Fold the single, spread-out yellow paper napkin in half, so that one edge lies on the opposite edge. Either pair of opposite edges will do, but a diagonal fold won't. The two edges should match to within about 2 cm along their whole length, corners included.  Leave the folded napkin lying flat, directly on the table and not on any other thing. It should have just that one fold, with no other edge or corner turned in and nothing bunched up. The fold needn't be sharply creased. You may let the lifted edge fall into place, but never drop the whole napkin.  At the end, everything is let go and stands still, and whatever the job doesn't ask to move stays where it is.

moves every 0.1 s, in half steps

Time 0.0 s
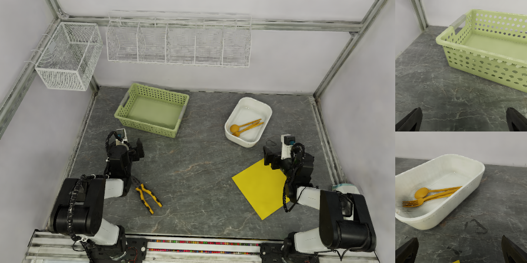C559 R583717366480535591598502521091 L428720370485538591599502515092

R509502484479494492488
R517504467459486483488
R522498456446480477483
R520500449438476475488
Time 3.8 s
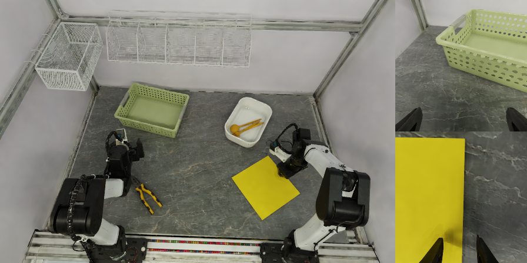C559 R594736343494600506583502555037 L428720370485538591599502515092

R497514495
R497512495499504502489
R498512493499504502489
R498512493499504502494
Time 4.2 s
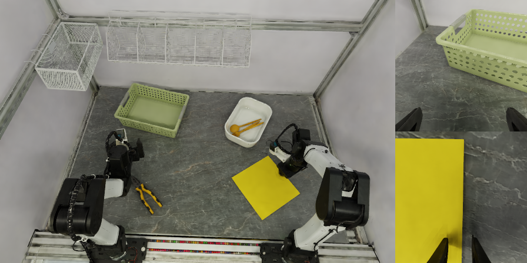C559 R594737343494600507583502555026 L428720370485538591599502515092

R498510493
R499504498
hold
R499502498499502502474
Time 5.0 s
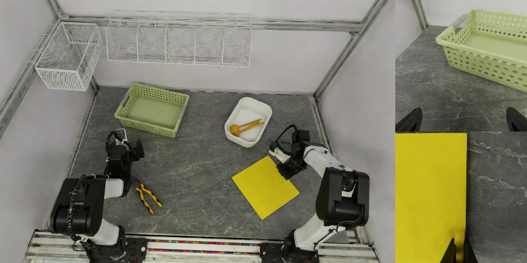C559 R593738343493600506584503554008 L428720370485538591599502515092

R502502499498500499492
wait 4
R502466501
R504428501
R495396495
R486372492
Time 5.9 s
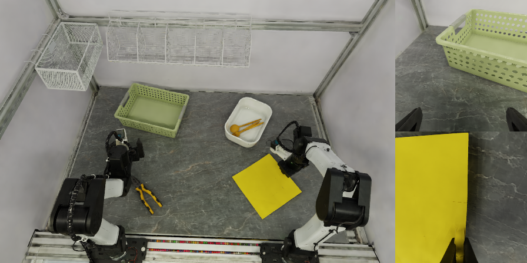C559 R593731343493600504584504554008 L428720370485538591599502515092

R466372474
R450380462
R437408450505500491492
R436430445509502484492
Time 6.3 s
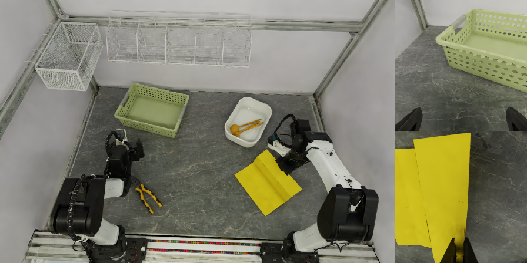C559 R585717339495600506583501556008 L428720370485538591599502515092

R434452445517504476492
R439472444521508468492
R445488450527510462492
R450494462534512458492
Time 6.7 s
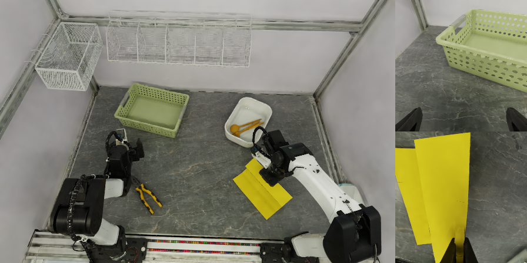C559 R571715329510599511578485561008 L428720370485538591599502515092

R458500472539516455492
R462500481545516456492
R468504489547518457492
R474512491547518457492
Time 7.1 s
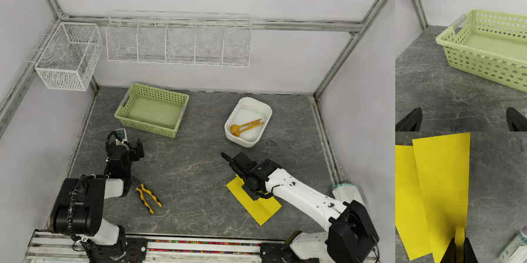C559 R561719322531591526571459558008 L428720370485538591599502515092

R477518494547516457492
R479516494548514459492
R483512495548512459492
R485508496548510459492
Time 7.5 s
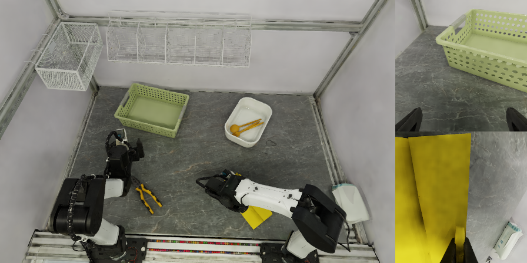C559 R556727318552576538559436549008 L428720370485538591599502515092

R493490502539508471492
R488482505535506478492
R484476504531504484492
R486478505526502482492
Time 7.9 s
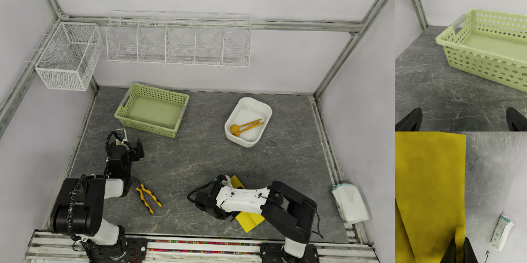C559 R553729317562564545552423538008 L428720370485538591599502515092

R490482499519500484492
R494480500515500490492
R492480500513500491492
R492480500510498492492
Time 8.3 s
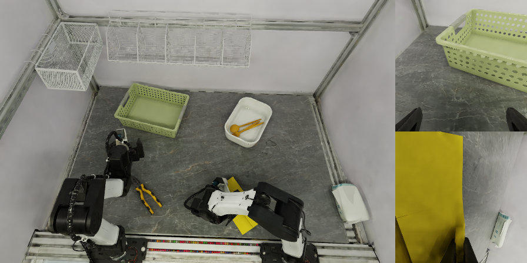C559 R551731316564560547550420534008 L428720370485538591599502515092

R494484500508498492492
R494484500508498494492
R494486500506498493492
R495484503505496495492
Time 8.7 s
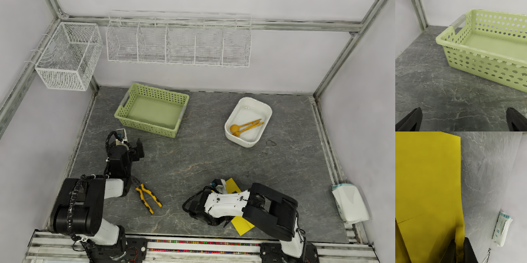C559 R550732315565559548549419532008 L428720370485538591599502515092

R499480504504496495492
R499478504504498495492
R499478504504498495492
R499478504504498495492
R501478504504496495492
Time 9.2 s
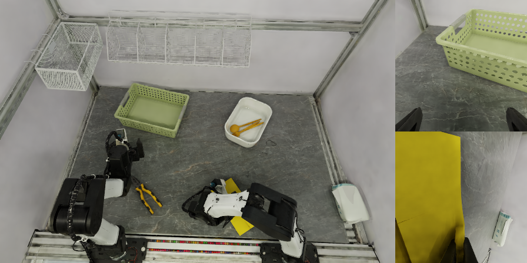C559 R549732315565559548549419532008 L428720370485538591599502515092

R503480503504496495492
R503484503504498495492
R501486502
R499490504
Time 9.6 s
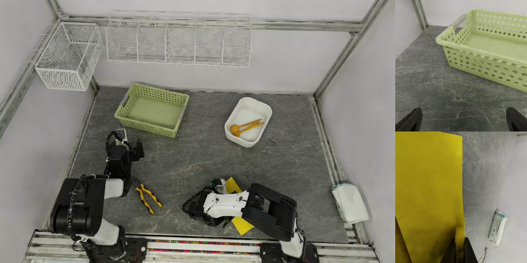C559 R550730315566556549547417532008 L428720370485538591599502515092

R499496502
hold
hold
hold
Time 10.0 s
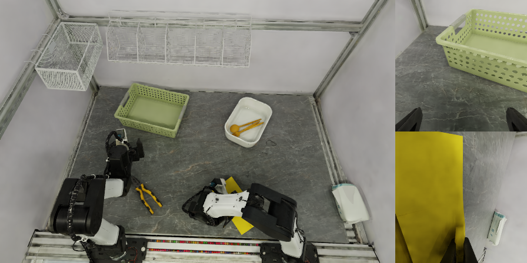C559 R550730316566556550546417531008 L428720370485538591599502515092

R505474504492498514492
R512446508486498529492
R525428515478498542492
R535430522471500546492
